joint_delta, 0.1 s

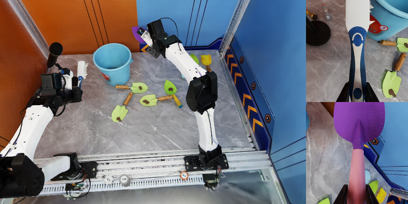R joints 24 124 123 -42 15 -33, 549 -105 242, 76 5 -65, 52 -65 56, 21. L joints -1 63 50 -33 9 -4, 318 278 183, 68 -15 -72, -5 -99 15, 22. Camera -188 -42 878, 53 -3 -85, -6 -100 0

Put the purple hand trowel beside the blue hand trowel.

R485527504472474585479 L473492405560438498478
